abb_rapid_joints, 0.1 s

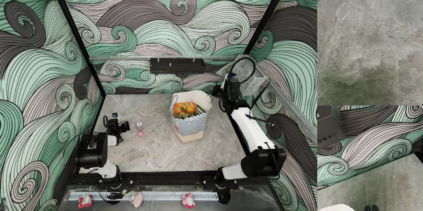R joints 2 83 81 -21 8 21, 449 -305 357, 92 -10 -38, -22 -94 -28, 3. L joints 6 90 25 31 -1 -4, 374 341 65, 83 9 -55, 15 -99 6, 95. Camera -153 60 887, 65 0 -76, 0 -100 0
T_ROB_R: MoveAbsJ [2.1,82.5,81.0,-21.2,8.3,20.9], vmax, fine, tool0;
T_ROB_R: g_MoveTo 3.4;
T_ROB_L: MoveAbsJ [6.4,89.6,24.6,31.2,-0.8,-4.4], vmax, fine, tool0;
T_ROB_L: g_MoveTo 95.0;

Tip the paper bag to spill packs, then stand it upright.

T_ROB_R: MoveAbsJ [3.1,81.2,82.5,-20.4,8.5,19.2], vmax, fine, tool0;
T_ROB_R: g_MoveTo 0.0;
